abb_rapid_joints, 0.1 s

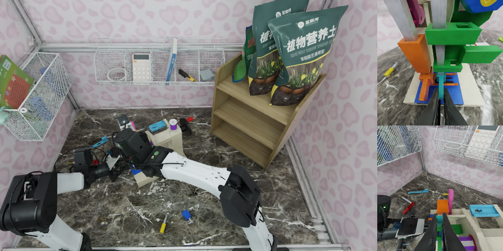R joints 61 116 102 -13 29 13, 360 164 246, 80 44 -41, 48 -87 1, 10. L joints 6 95 33 18 56 40, 345 198 78, 48 -79 -38, -86 -51 -3, 8. Camera -122 -55 879, 64 0 -77, -1 -100 -1
T_ROB_R: MoveAbsJ [60.6,115.7,102.0,-13.4,29.1,12.8], vmax, fine, tool0;
T_ROB_R: g_MoveTo 9.9;
T_ROB_L: MoveAbsJ [6.2,94.7,33.2,18.2,56.4,40.3], vmax, fine, tool0;
T_ROB_L: g_MoveTo 7.6;

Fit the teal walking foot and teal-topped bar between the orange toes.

T_ROB_R: MoveAbsJ [60.3,116.5,100.8,-13.5,28.3,12.7], vmax, fine, tool0;
T_ROB_R: g_MoveTo 0.0;
T_ROB_L: g_MoveTo 0.0;
